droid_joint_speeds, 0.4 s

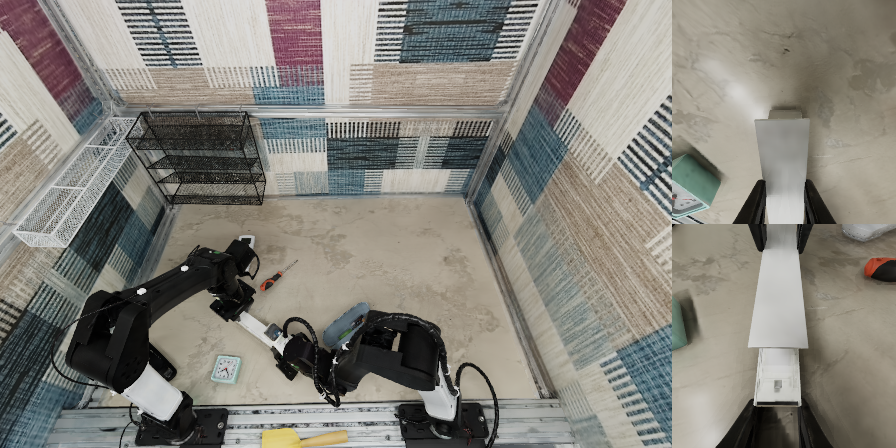R joints 72 113 38 42 15 8, 181 99 13, 49 68 -54, 81 -58 1, 28. L joints -21 94 62 -59 1 -75, 255 202 63, -4 -1 -100, 80 -59 -3, 27. Camera -114 -61 890, 64 0 -77, -2 -100 -1

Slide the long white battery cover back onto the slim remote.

[0.00, 0.00, 0.00, 0.00, 0.00, 0.00, 0.89, -0.08, 0.01, -0.06, 0.07, -0.01, -0.08, 0.83]
